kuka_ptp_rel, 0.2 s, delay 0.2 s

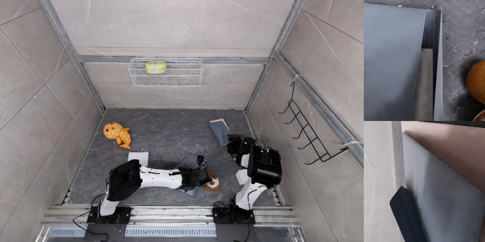R joints -17 102 31 43 -30 78, 415 -351 62, 88 24 -41, -41 -6 -91, 54. L joints -75 118 78 -23 -25 -49, 187 -143 49, 51 -31 -80, -38 -92 12, 50. Camera -141 -40 894, 65 -1 -76, 0 -100 1

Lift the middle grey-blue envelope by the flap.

R: PTP_REL {A1 0.64, A2 0.22, A3 2.56, A4 -6.55, A5 1.93, A6 -1.37}
R: GRIP(54.9)
L: PTP_REL {A1 -0.47, A2 0.78, A3 1.85, A4 -1.63, A5 -0.27, A6 -0.73}
L: GRIP(8.3)
